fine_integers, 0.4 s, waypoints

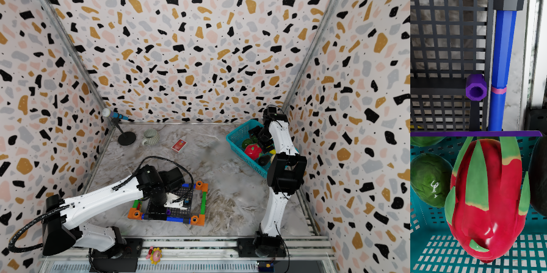R 455 -346 151, 23 7 -97, -84 -49 -23, 99. L 124 105 156, -1 0 -100, -100 6 1, 84. Camera -114 -55 889, 64 -1 -76, 0 -100 1
45517,-34585,15078,-25529,14823,-2381,9909,12390,10513,15553,21480,-22781,-112,8364

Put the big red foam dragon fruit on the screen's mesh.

45048,-34277,14388,-25150,15537,-1531,9998,12388,10113,14953,20997,-23182,131,7226
